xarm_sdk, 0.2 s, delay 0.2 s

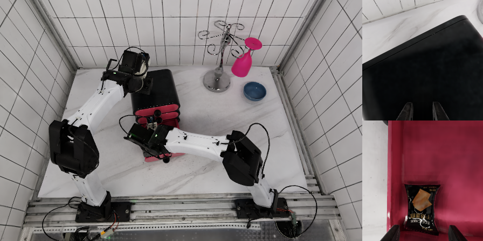R 236 112 81, 35 14 -92, 21 -98 -7, 52. L 469 148 201, 60 -20 -78, -31 -95 0, 23. Camera -109 22 884, 50 -2 -86, -3 -100 1
right.set_servo_cartesian([235.8, 112.5, 80.6, -175.6, -22.1, 10.5])
right.set_gripper_position(477)
left.set_servo_cartesian([469.1, 148.1, 200.6, 179.9, -39.0, -18.0])
left.set_gripper_position(209)

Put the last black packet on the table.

right.set_servo_cartesian([241.3, 113.1, 65.4, -176.2, -22.0, 10.2])
right.set_gripper_position(489)
left.set_servo_cartesian([463.8, 149.1, 177.1, 180.0, -34.9, -18.5])
left.set_gripper_position(199)
